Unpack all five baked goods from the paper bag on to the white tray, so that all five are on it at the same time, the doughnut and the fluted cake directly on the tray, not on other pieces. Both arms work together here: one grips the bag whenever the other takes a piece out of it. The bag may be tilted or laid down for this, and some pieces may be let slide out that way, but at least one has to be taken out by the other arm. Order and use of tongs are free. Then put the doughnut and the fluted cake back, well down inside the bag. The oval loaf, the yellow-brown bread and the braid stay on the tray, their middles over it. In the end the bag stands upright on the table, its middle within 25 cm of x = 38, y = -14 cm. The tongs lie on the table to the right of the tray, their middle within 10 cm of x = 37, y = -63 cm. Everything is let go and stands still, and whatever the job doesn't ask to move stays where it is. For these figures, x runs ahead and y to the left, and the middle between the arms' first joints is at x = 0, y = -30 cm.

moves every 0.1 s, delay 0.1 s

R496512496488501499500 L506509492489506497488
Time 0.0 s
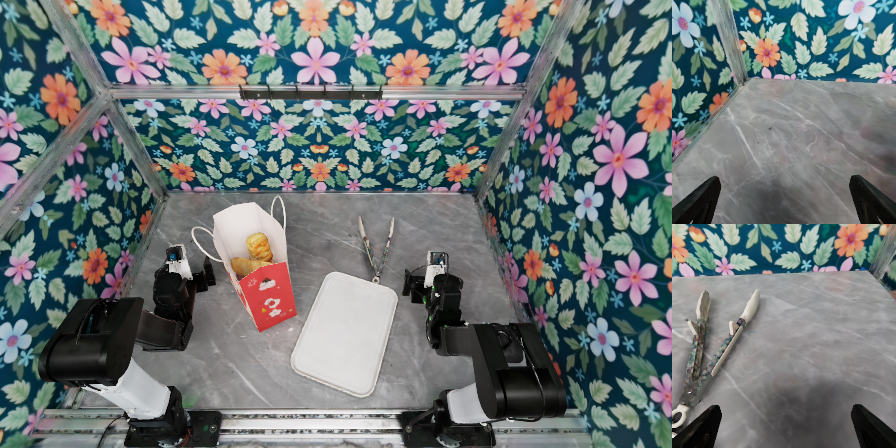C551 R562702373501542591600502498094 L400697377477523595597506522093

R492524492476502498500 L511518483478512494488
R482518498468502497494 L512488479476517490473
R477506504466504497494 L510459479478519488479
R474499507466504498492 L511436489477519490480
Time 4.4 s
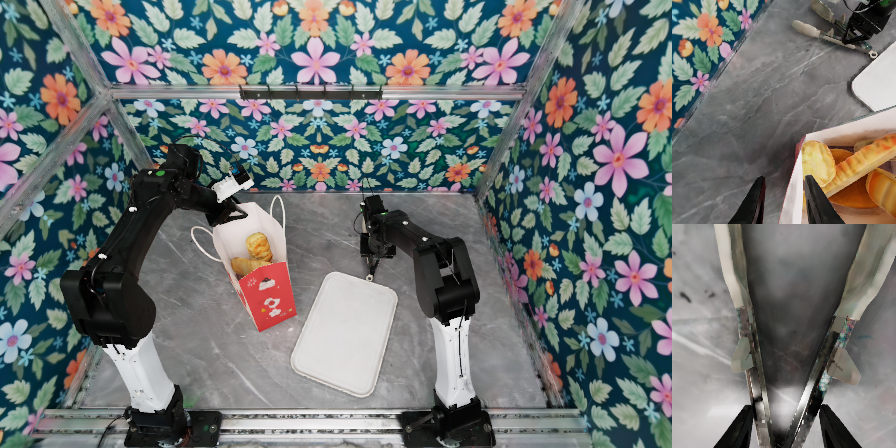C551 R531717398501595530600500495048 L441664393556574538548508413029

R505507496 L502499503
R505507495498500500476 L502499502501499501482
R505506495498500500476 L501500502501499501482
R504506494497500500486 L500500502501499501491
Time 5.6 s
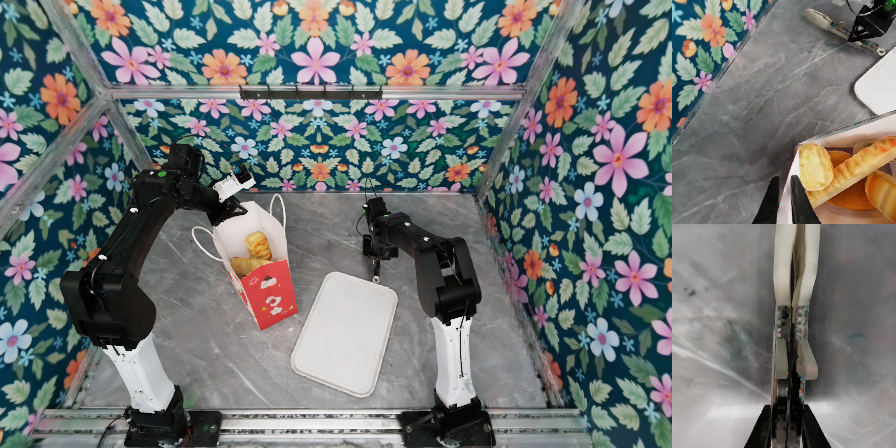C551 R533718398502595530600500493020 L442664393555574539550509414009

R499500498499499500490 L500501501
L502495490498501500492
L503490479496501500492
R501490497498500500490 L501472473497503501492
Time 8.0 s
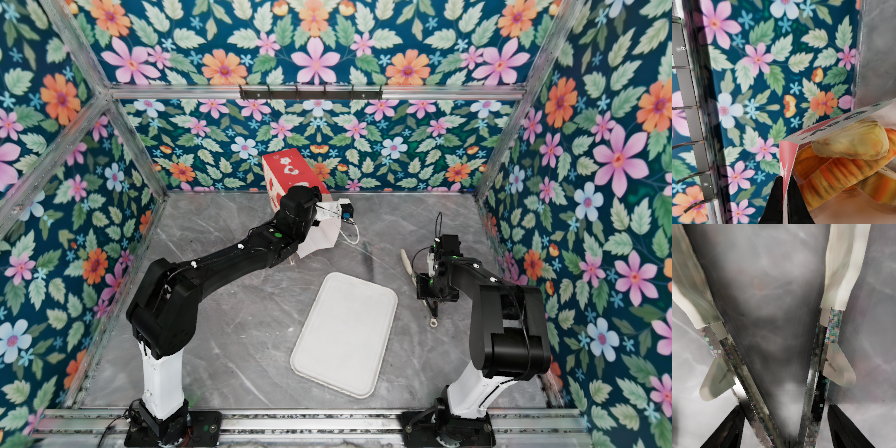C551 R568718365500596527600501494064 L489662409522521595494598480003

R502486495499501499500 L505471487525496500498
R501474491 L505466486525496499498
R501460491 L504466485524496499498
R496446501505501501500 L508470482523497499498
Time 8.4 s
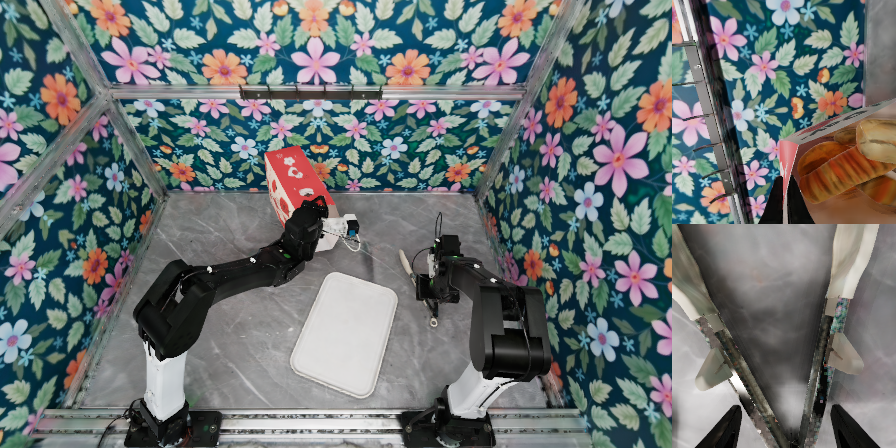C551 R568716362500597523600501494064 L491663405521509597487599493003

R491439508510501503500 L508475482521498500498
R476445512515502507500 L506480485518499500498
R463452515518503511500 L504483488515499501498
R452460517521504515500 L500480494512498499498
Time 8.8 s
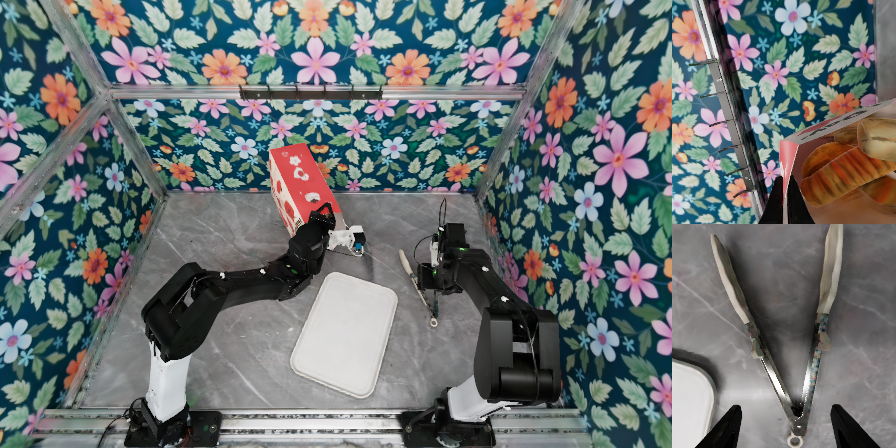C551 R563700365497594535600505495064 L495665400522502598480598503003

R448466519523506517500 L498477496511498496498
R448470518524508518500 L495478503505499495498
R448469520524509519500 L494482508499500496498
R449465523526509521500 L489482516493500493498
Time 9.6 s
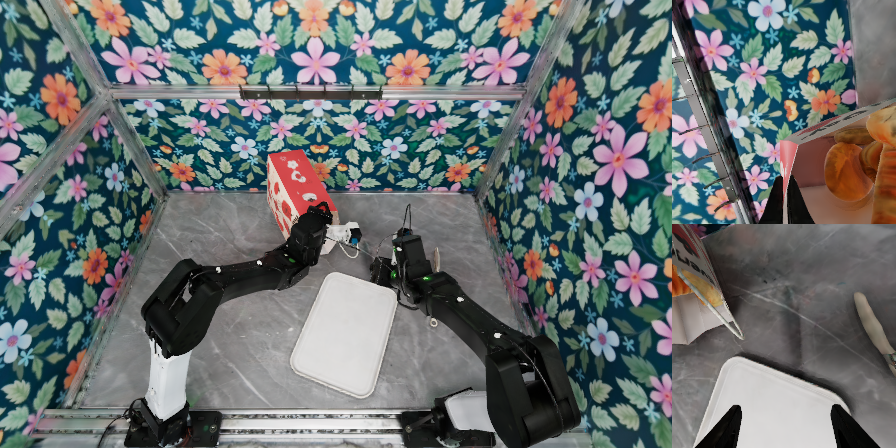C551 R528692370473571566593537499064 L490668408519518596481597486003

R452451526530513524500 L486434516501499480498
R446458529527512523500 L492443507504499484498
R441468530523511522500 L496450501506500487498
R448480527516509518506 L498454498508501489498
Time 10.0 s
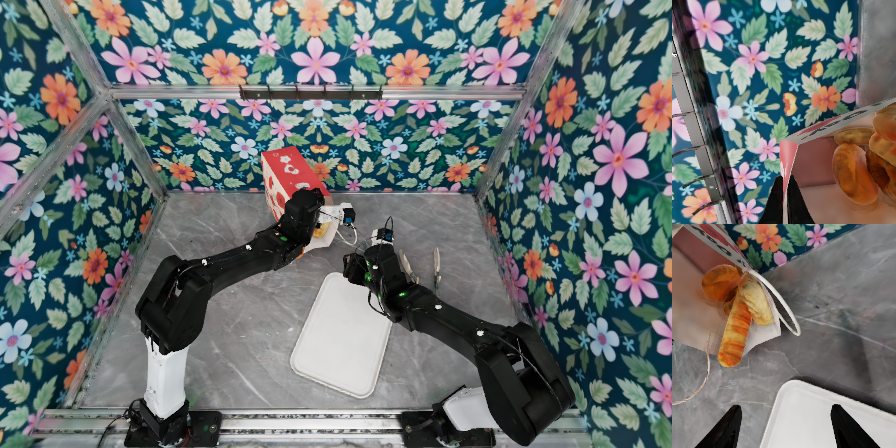C551 R509688373466552578586551504064 L487663413519522596490597480003

R457479525512507515506 L498455498508501490498
R474467524512507513500 L498455498508501490498
R486462521512506512500 L498455498508500490498
R496465516510506509500 L498457498508500491498
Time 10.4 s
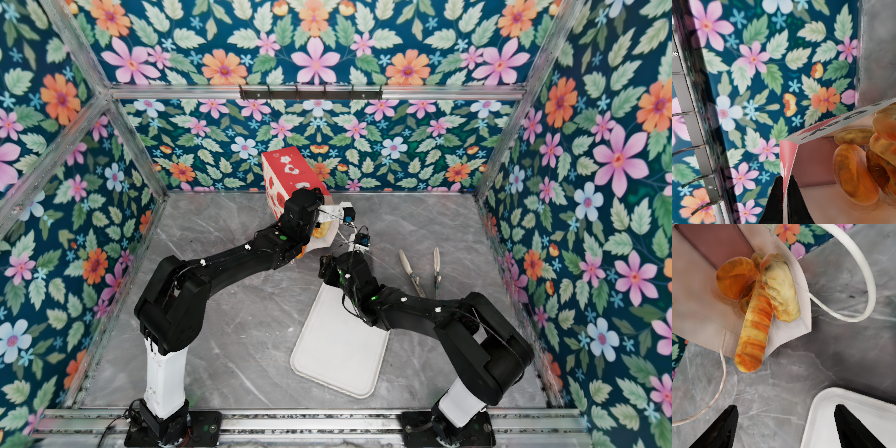C551 R499690376464548580583556504069 L487661412520522595492598480003

R498471513509505508500 L497463500508499493498
R498473512508504507500 L498475500506499496498
R498473512508504507500 L499489502504500498498
R498477510506503505500 L500499502
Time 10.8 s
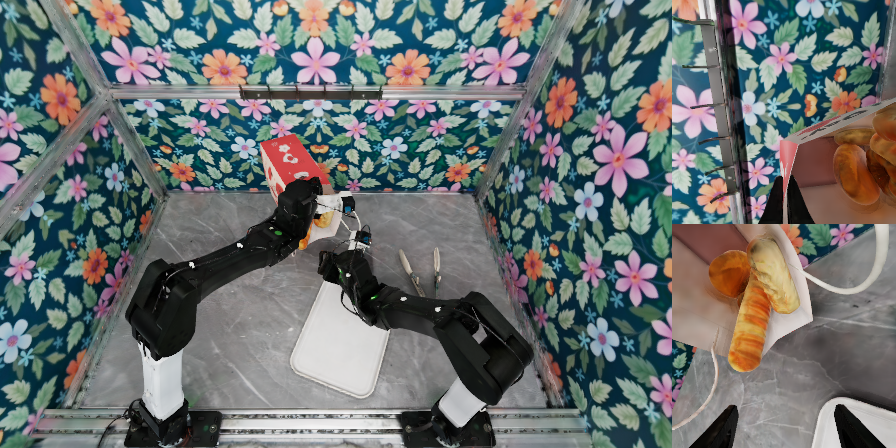C551 R499688377465544583581558504069 L487651412521514597498599486003

R498482507504502504500 L500504502
R499490503502501502500 L500505502
R500496500 L501506501
L501507501
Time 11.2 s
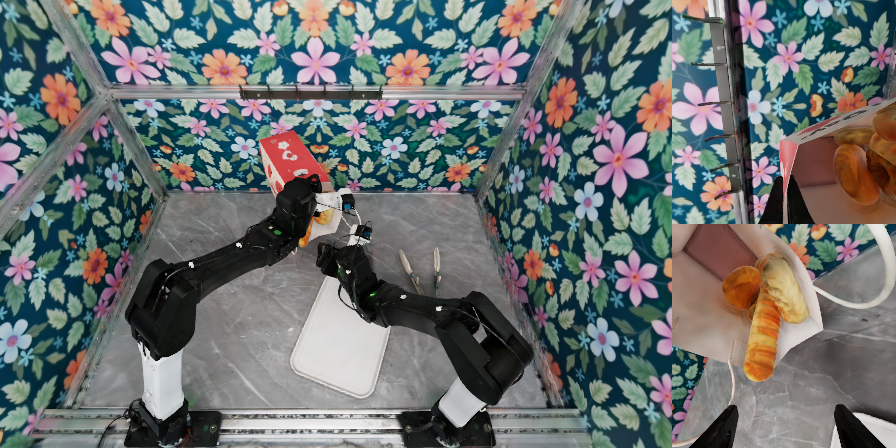C551 R498683379465539585579561504069 L487650412521512597500599488003

L501508501
L501509501
L501509500
L501509500
L501509500
R494495510504504506495 L501509500
R487492521507508513495 L501508501
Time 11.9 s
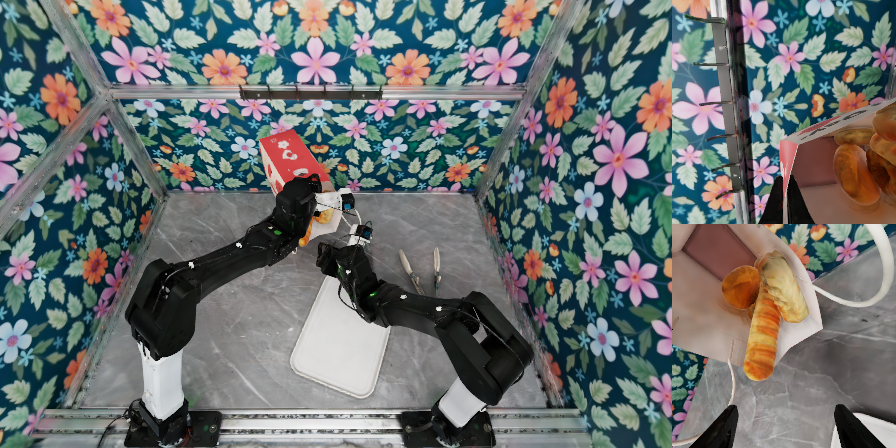C551 R498683379465539585579562504068 L487650412521512597499599488003

R474499534508512520490 L501506501
R464512540505513524493 L501505501
R464520539501509522495 L501505501
R469519536498505521500 L501505501
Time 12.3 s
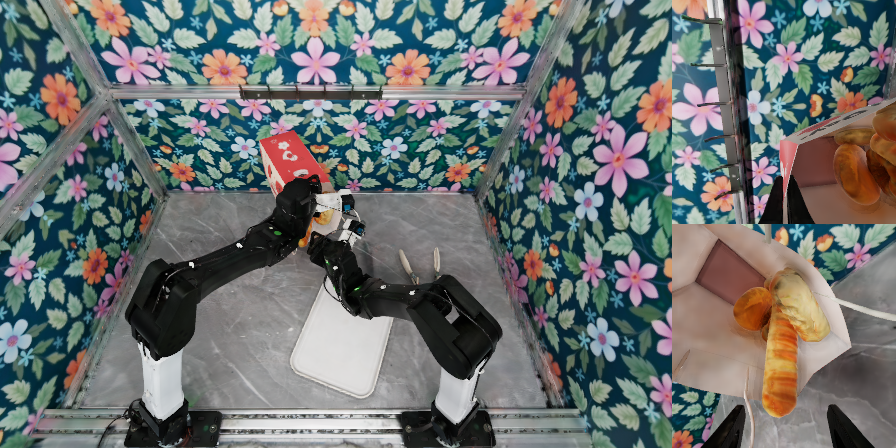C551 R488685391468529590566575500059 L487650412521513597499599487003

R475512529496501519500 L500503500
R476511524495497517500
R479516518494494515500
R481522515493492513500
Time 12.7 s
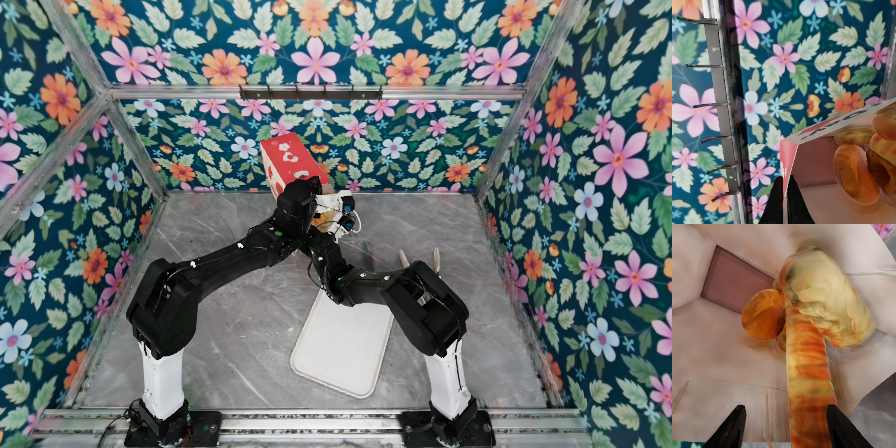C551 R480684399464524590551586498058 L487652412521513597498599487003

R485525511493493509500
R488523509494495507500
R491520505495496504500
R494519502496497502500 L502498499
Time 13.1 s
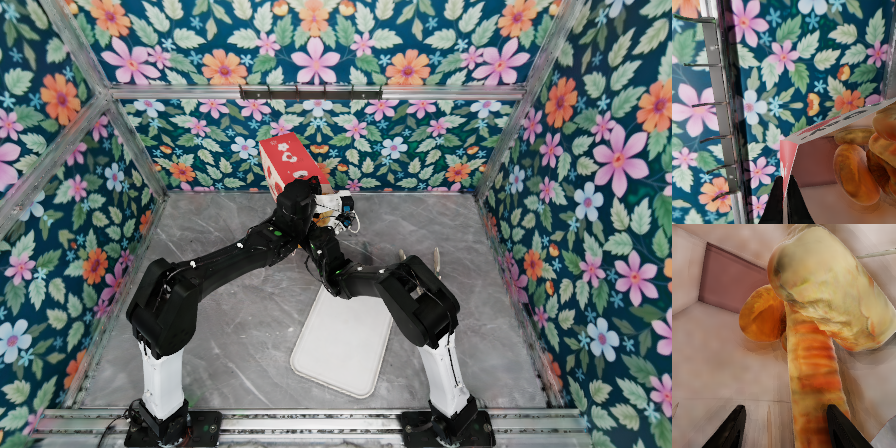C551 R478686403459524588543590496058 L486652413521514597497599487003

R495519500497497500461 L502498499
R496519500497497499461 L501498499
R495519499497497499479 L501498500
R495519499497497499500
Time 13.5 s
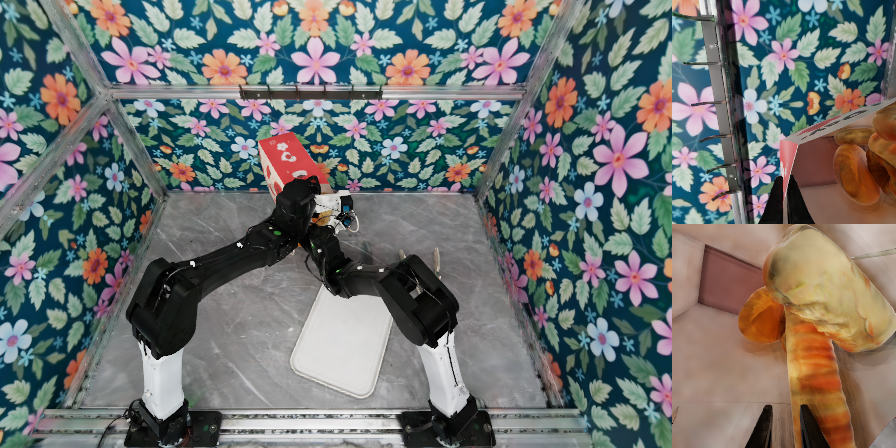C551 R477686403458524588542590496019 L486652413520514597497599487003

R496517499498498499500
R498514499498498499500
R499512499498499498500
R501511498497499498500 L501498500
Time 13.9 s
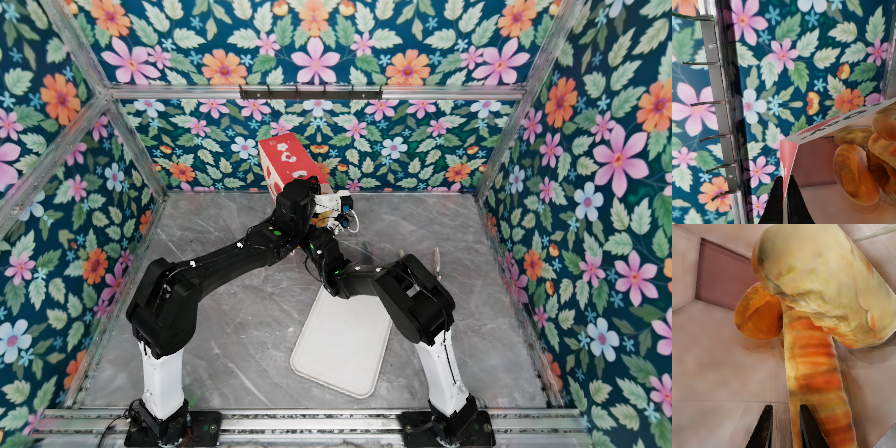C551 R476688403457523587542591496019 L486652413520514597497599486003

R501509498498500498500 L501497500
R502508499498500498500 L500496499
R502508499498500498500 L501496499
R502508499498500498500 L501496499
R502508499 L500496500
R502508499 L500496500
R502507499 L500496500
R501507499 L500496500
R501507499 L501496499
R501507499 L500496500
R501506499 L500496500
R501506499 L500496500
R501506499 L500496500
R501506499 L500496500
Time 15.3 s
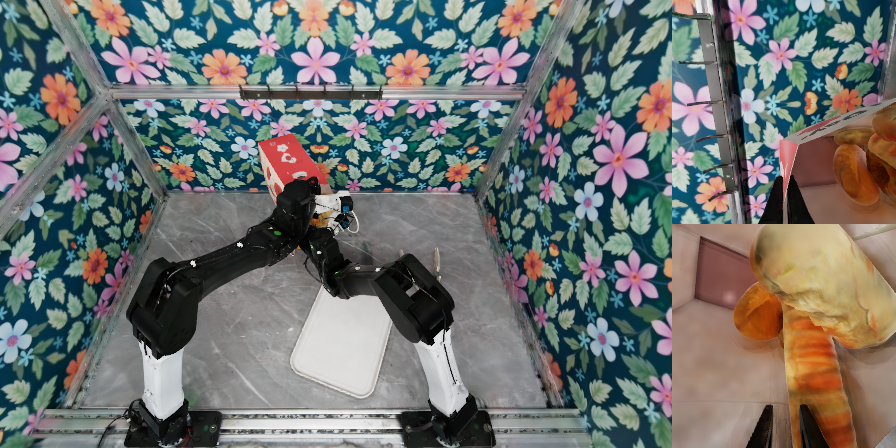C551 R476689403457524587542591496019 L486653413520515597498599485003

R501505499 L500496500
R501505499 L501496500
R501505499 L501496500
R501505499 L500496500
R501505499 L500495500
R501505499 L500496500
R501505499 L501496500
R501504499 L500496500
R501504499 L501496500
R501504499 L500496500
R501504499 L500496500
R501504499 L500496500
R501503496 L500496500
R501502492500498500500 L500497500
R502502487 L500496500
R502501482500497500500 L500495500
R500495480500496501500 L500493500
R494476481505494505500 L501493500502500497498
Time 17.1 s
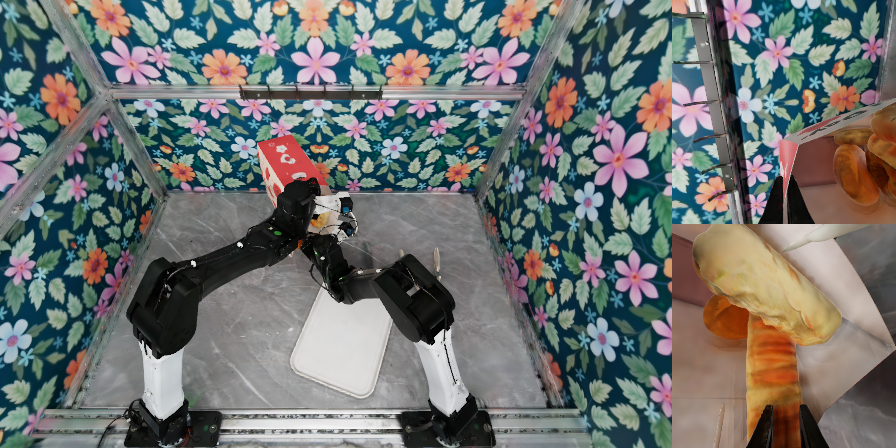C551 R481698400459532586547588490018 L486654413520516597495599484003

R491470482506494506500 L501492500502500497498
R490471484505494505500 L499492501502499497498
R488469490506496506500 L497493502502499498498
R485450500511497510500 L496502500
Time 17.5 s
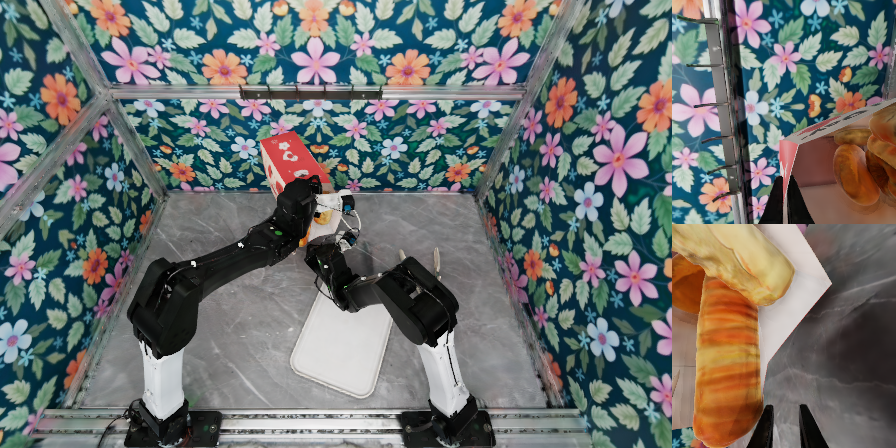C551 R483707392458543580553583484018 L487648413521509597501600491003

R485436509516499513500 L496517499495499504498
R486434511517500514500 L497522498493499505498
R486433511517500514500 L497522498493499505498
R486433511517500515500 L497521499494499505498
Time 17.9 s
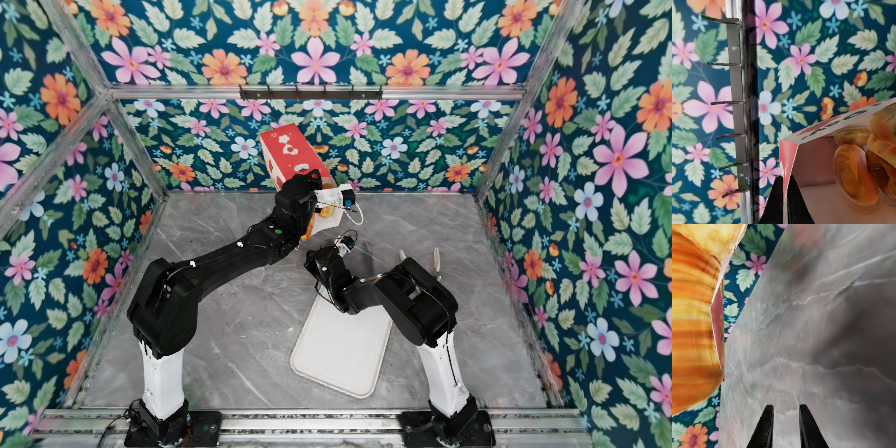C551 R482708391457544579554582484018 L487647413522508597502600491003

R487433512517500514500 L497519499494499505498
R489437512516501514500 L497514499496499503498
R491447511514501512500 L498508499498499502498
R493463509511501509500 L499503500
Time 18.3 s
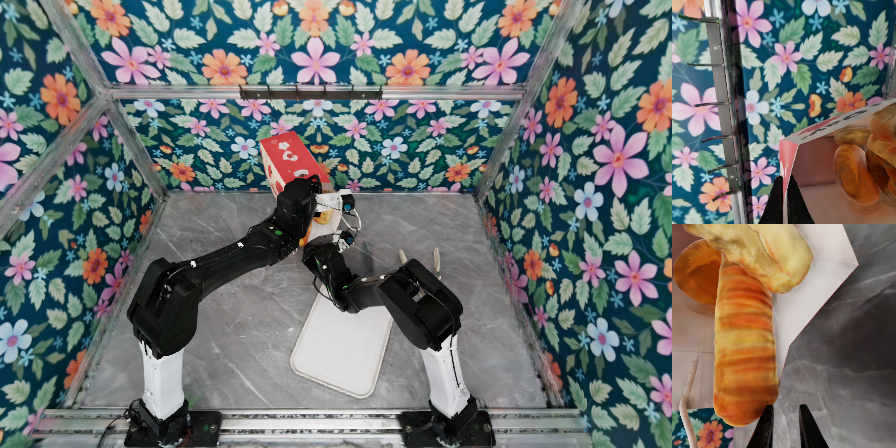C551 R480697393454534582549587491018 L487652413520513597498599487003

R496477507507501507500
R498486505505501505500
R499492503503501503500
R500497502
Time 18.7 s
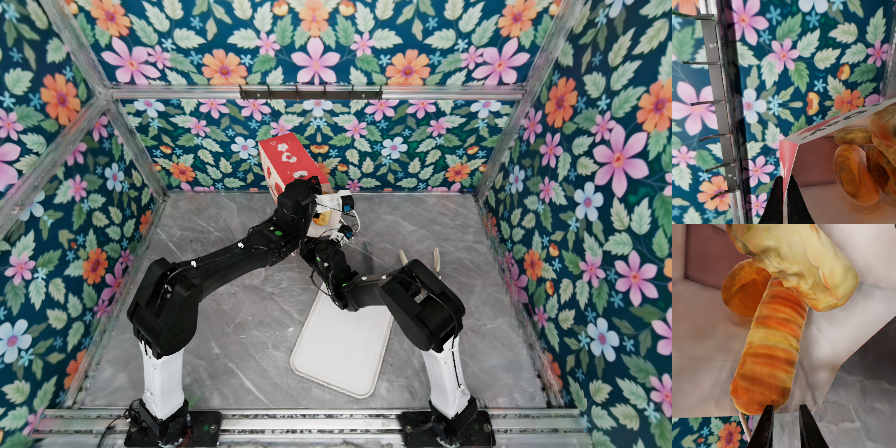C551 R479691394452526584544590497018 L486652413520514597498599486003

hold
R501503500
R501504500
R501504499
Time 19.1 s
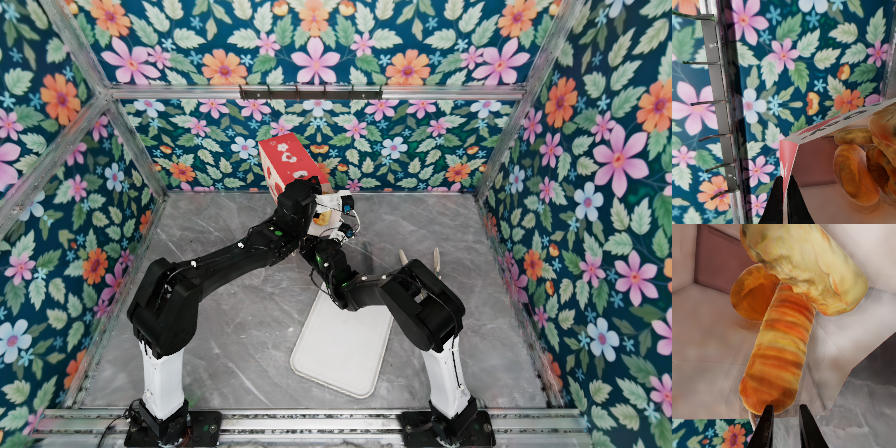C551 R479690394453525585543590497018 L486652413520514597498599486003

R501505499
R501504499
R500504499
R500504499
R500504499
R502504500498503501507
R504503500497505502507
R505502500495509505517
R505501499494511508513
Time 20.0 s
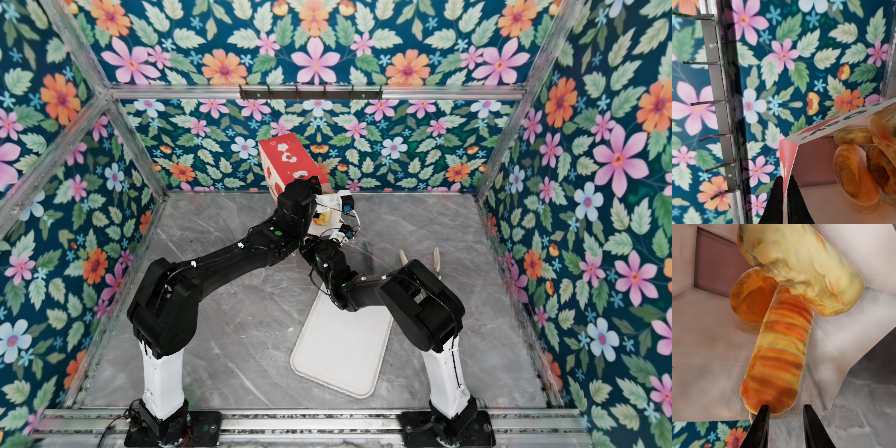C551 R479691394455525586540591494030 L486652413520514597498599486003

R505500499494512510519
R504497499494512511513
R504495500494513512520
R504494500493513513513
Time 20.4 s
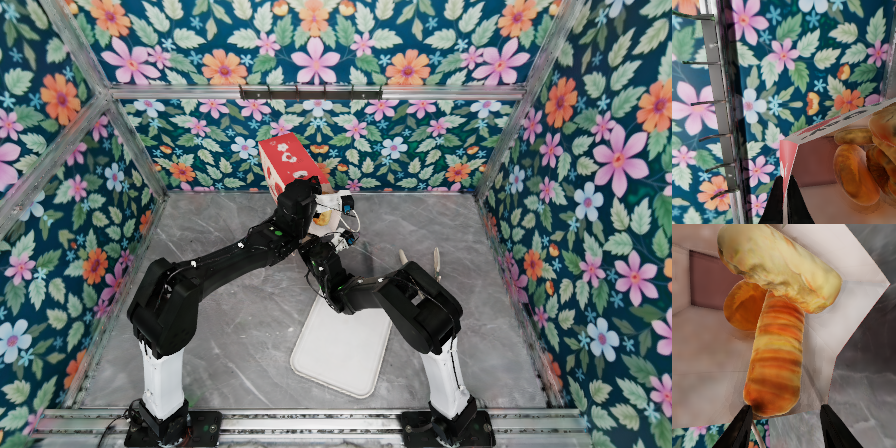C551 R480691393462526589530594485055 L486652413520514597498599486003

R502493500494510512513
R502493499496507510506
R502493500497505506500
R502493500499503503500
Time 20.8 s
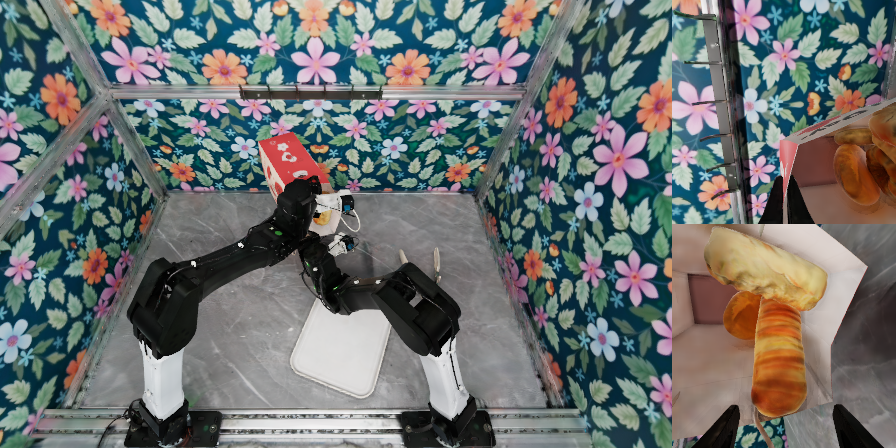C551 R479691393467527590519596478067 L486652413520513597499599487003

R502493500
R502493500
R502493500
R501493500
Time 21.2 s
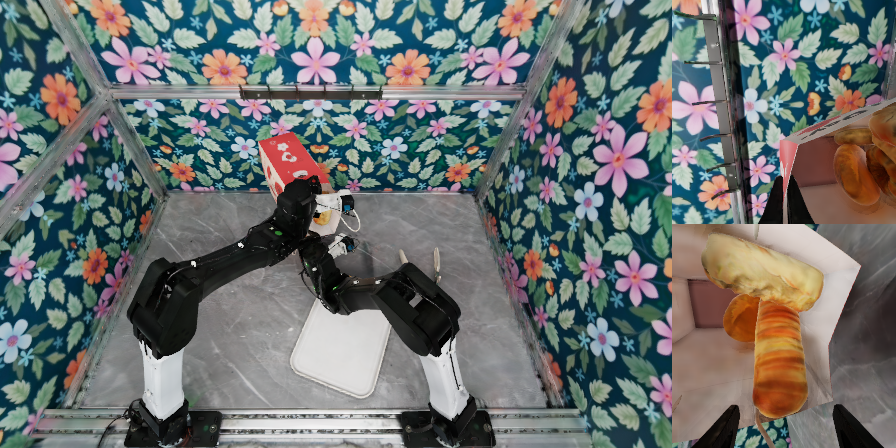C551 R480690393467527591517596478067 L486652413520513597499599487003

R501494500
R501497500
hold
hold
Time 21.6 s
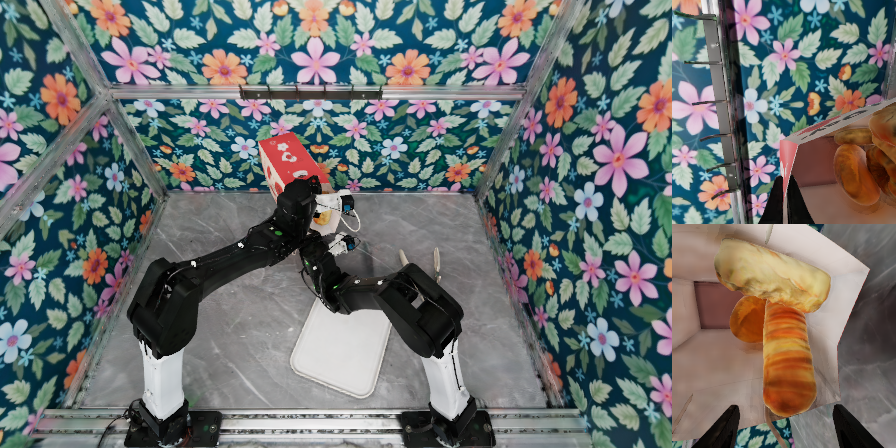C551 R480689393468526591517596478067 L486652413520513597499599487003

hold
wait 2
R498501504501499500500
R495501509501498499500
R493504516502498498500
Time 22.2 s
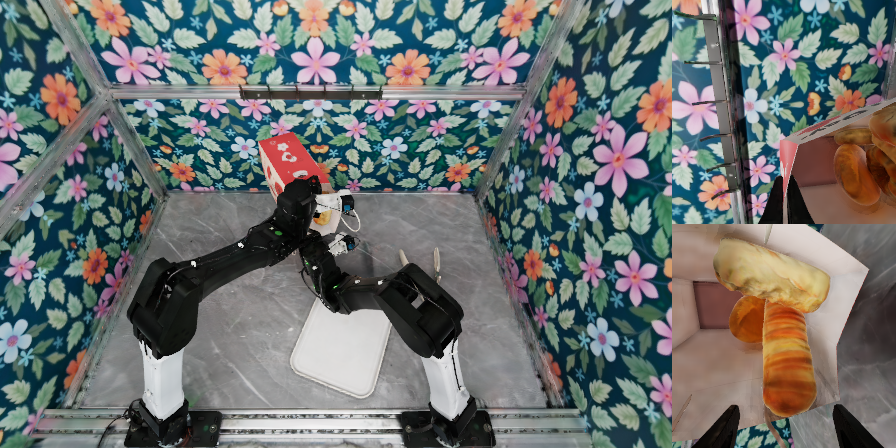C551 R479687394468525591516596479067 L486652413520513597499599487003

R491510520502497496500
R491522523499497495500
R492530525497497494500
R493527522497498495500 L501501499
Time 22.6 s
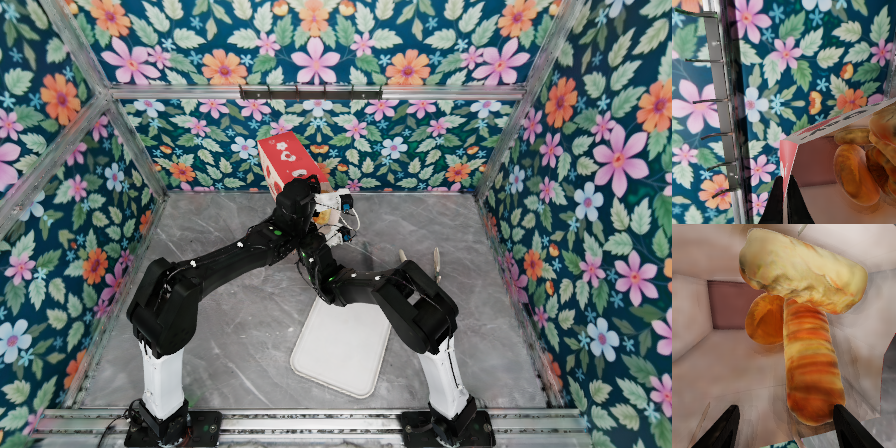C551 R476685400467522592516597482067 L485651414519512597499599488003

R494521518498498496500 L503502498
R494517510499497497500 L504503497
R494515505499497497500 L503503497
R495514503499497497460 L502503498
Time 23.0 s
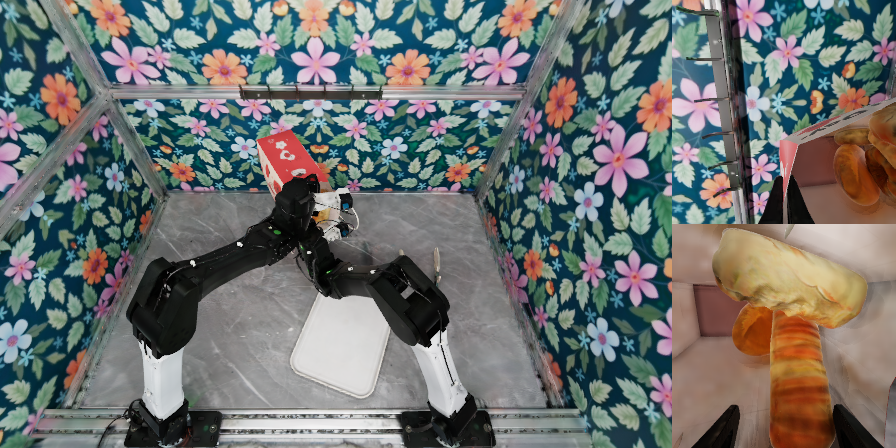C551 R476687404468524592517597481067 L486651413520512597499599488003

R495514503499497498460 L501503499
R495513503500497498470 L500503499
R494512503500497499481 L500503499
R495512502500497499481 L500503499
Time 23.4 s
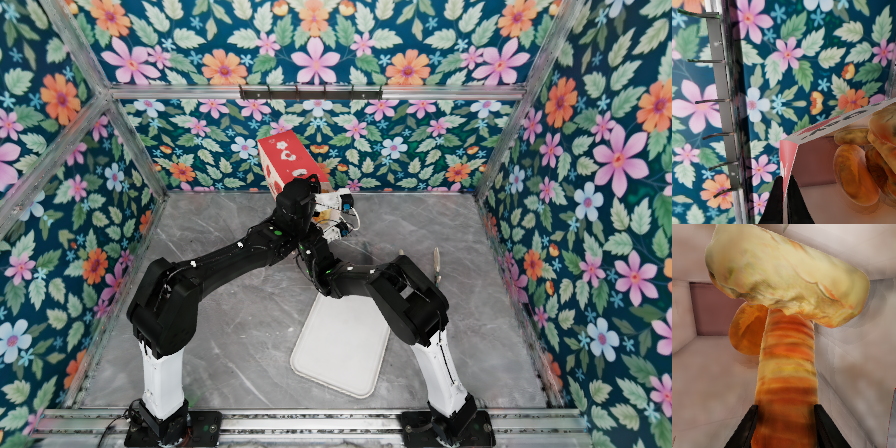C551 R475688404468524592518596481038 L486651413519512597499599488003

R498510501499498499481 L501503499
R499508500 L501502500
R501507500
R501506500
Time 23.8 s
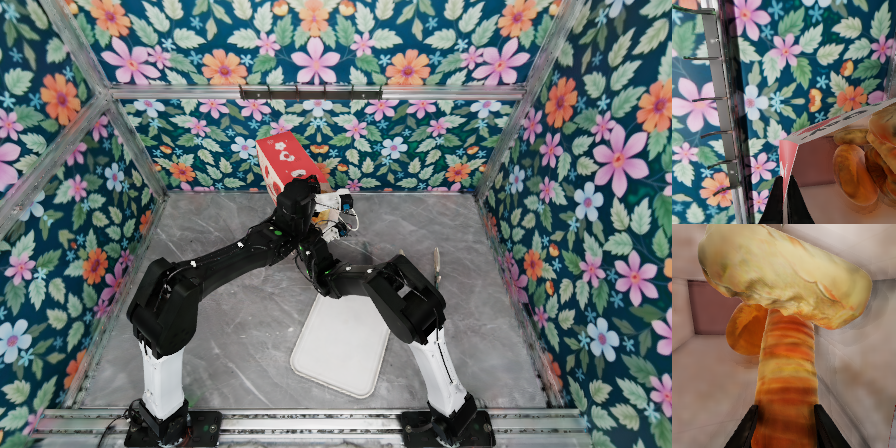C551 R474689404466524591518597482038 L485651413518513597498599487003

R502506500
R502505500
R502505500
R502505500
R502505500
R501505500
R501504500
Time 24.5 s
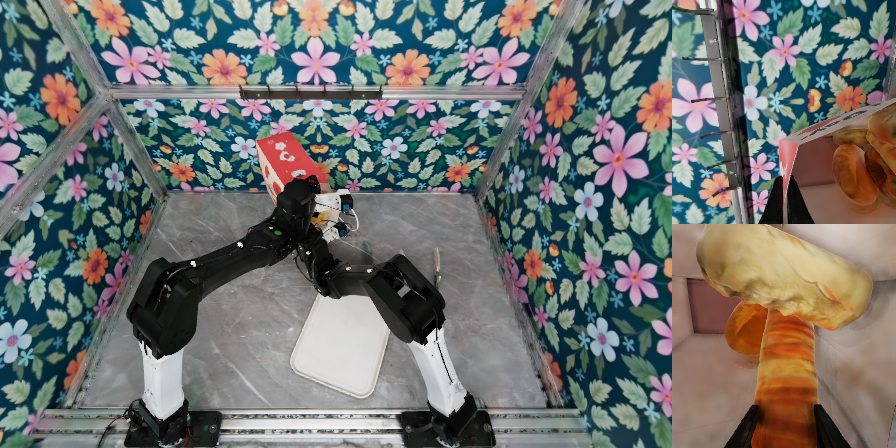C551 R474689404466524591519597482038 L485652413519513597498599487003

R501504500
R501504499
R501503499
R501503499
R501503499
R501503499
R501503499
R501503499
R501503499
R501503499
R500503499
R500496494504499502490
R500489489508498505490
R501487476512494506490
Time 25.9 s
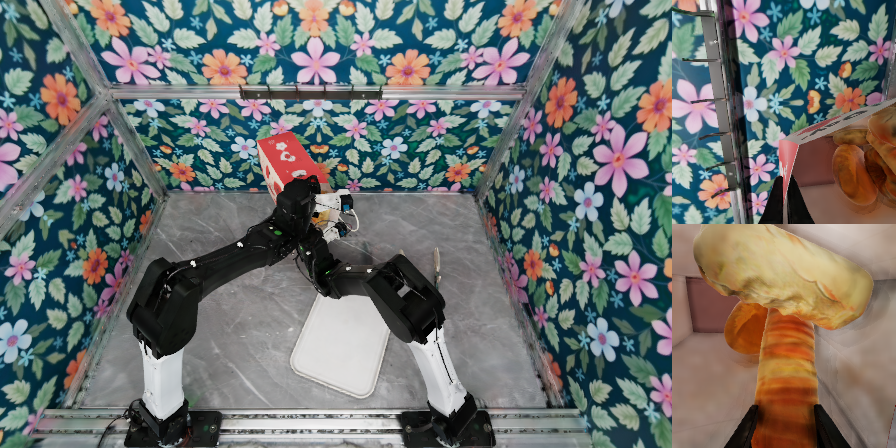C551 R475690404466523591519597482038 L486652413519514597499599486003

R499481466515490508490
R499479455517481503490 L496497502
R497475446518472499490 L493493504503499501498
R504474438516467490490 L493490504504498500498
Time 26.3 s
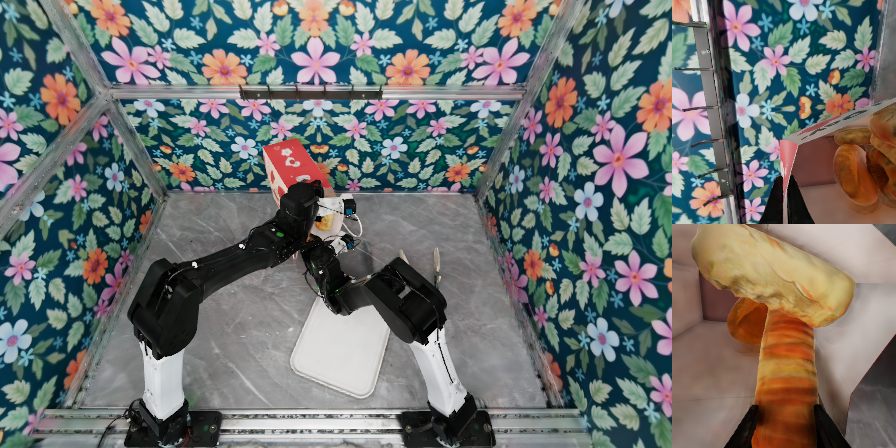C551 R481695394458517589522597492038 L488655411522518596498598483003

R511477433515464483490 L495488504504499499498
R521485429511466475490 L495488504504499499498
R528494427509468470490 L495488504504499499498
R533496426507471465490 L496491503503499500498
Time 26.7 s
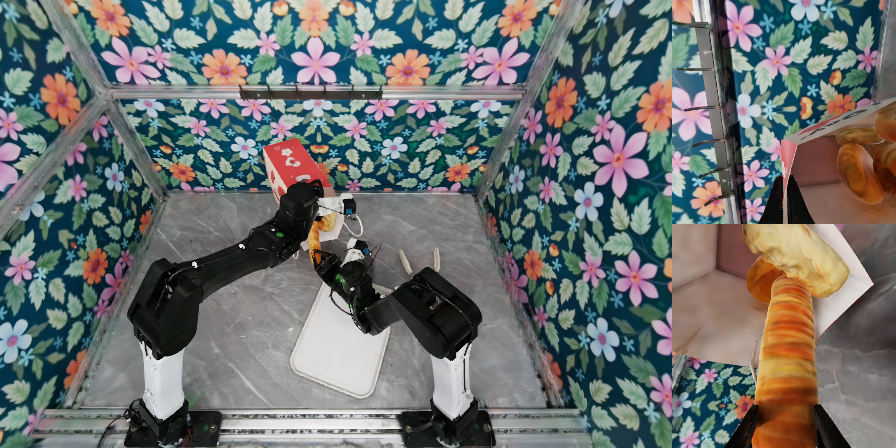C551 R490692375437522575542590509038 L488653412522514596500599486003

R538499428506475462490 L496497502
R536501428512473465490 L496501501
R531506426517470470490 L497504500498499502498
R523514426521464476490 L499506498497499502498
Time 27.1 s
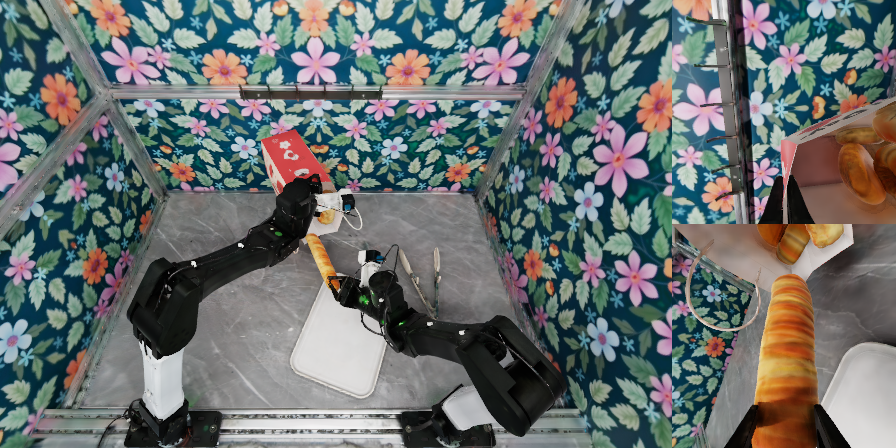C551 R503692353431540560566570529038 L487650413521510597500599490003

R516515428523461481490 L502507497496500501498
R511511434524459484490 L502507497496500501498
R509508438524458485490 L502507497496500501498
R508503443524458486490 L501506498497500501498
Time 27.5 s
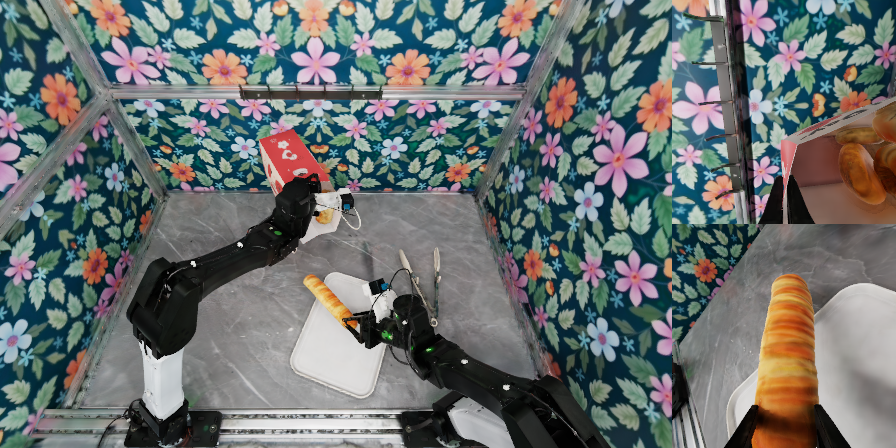C551 R510699333422548540562549561038 L486651413521512597499599488003

R509505443524458486490 L500504499
R508504446526458486490
R507502450529459486490
R503506464530465490490
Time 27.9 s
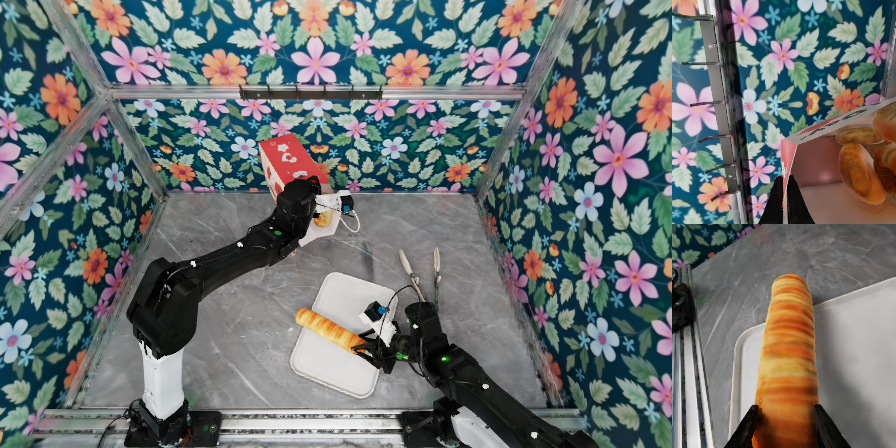C551 R514702318419555521540525588038 L486652413520514597497599486003

R498509477531472494490 L500498500
R495514489524481499490 L500498500
R495521493517488501490 L500498500
R495517497510493502490 L500498500
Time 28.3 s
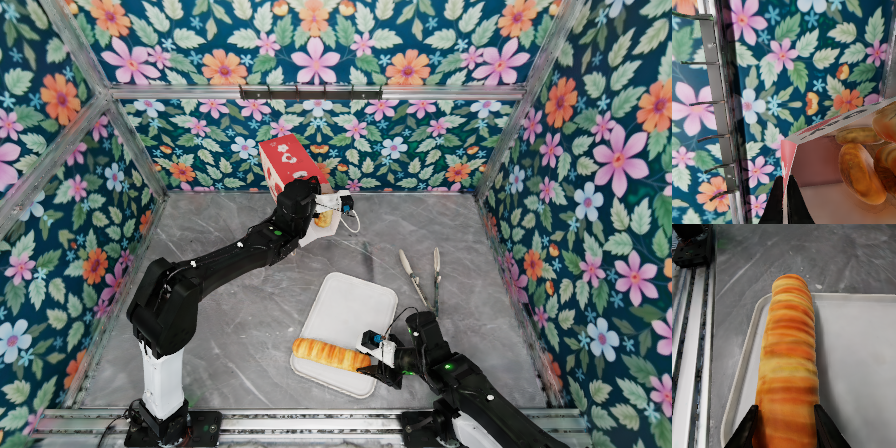C551 R516710311420558514521507597038 L486652413520514597498599486003

R495510499508495503490 L500498500
R494500501507497504490 L500498499
R495498500506497504490 L500498499
R496496500505498503525 L500498500
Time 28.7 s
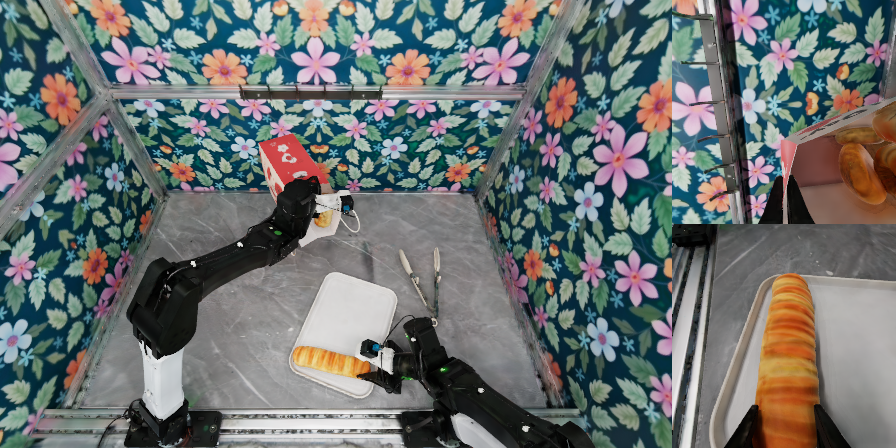C551 R516713311419557513519504598038 L486652413520514597498599486003

R496496500504498503525 L500498500
R496496500504498503519
R496496500504498503500
R496495500504498503500
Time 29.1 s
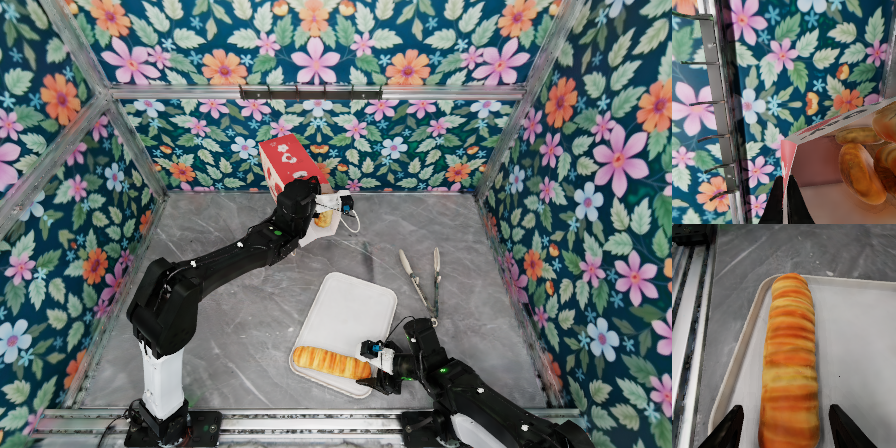C551 R516713311419557514518503598061 L486652413520514597498599486003

R497495500503499502500
R498496500
R499498500
R506497491493501496500 L509497489503503499498
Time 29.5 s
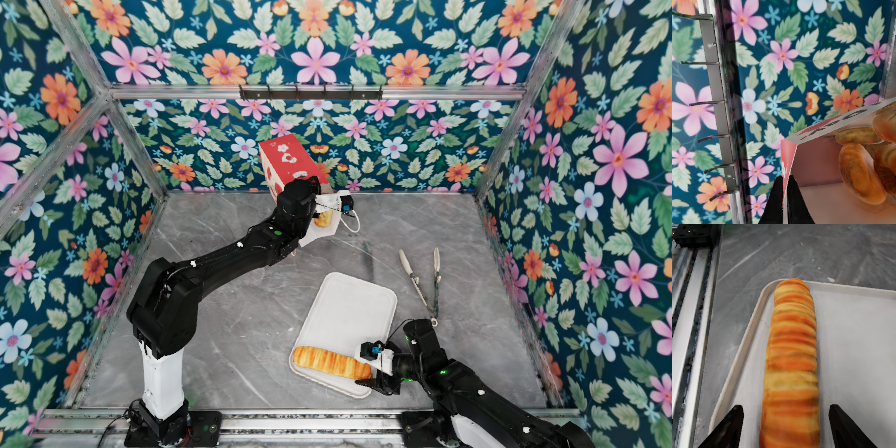C551 R515712311418555514517500599061 L486652413520514597498599486003

R513494482487502491500 L517496479504507498498
R518471486486504489500 L529501461506512499498
R520450495489507489500 L538510448505516501498
R535447517491513491500 L543519442505518503498
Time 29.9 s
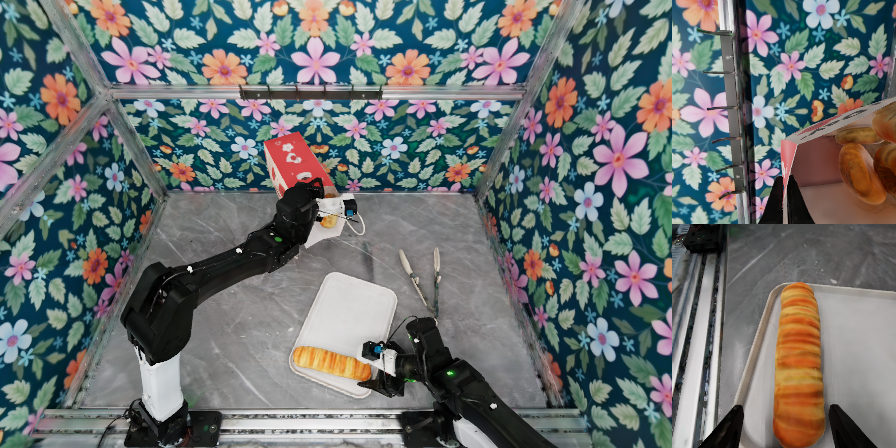C551 R517702310420558514519503598061 L492649404528509596500600491003

R550457534492519493500 L543522442504519503498
R561470547495520497500 L542520441505519503498
R559472548500515501500 L540515441506520503498
R559474550508510509500 L537510437508522502498
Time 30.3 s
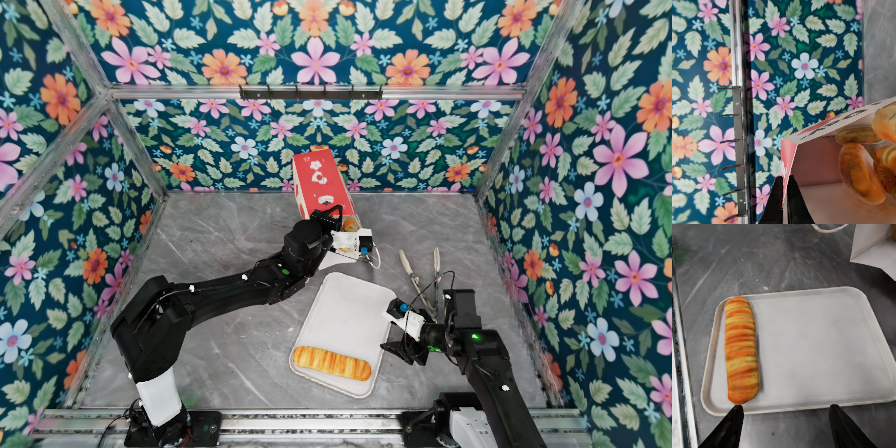C551 R536690329431563534548505588061 L506655385545507589496600494003

R560475554515508514500 L536506434510524501498
R550484543514505513500 L529507432512526501498
R538490532512502510500 L525508431514528501498
R517488517511499505500 L519511432515528501498
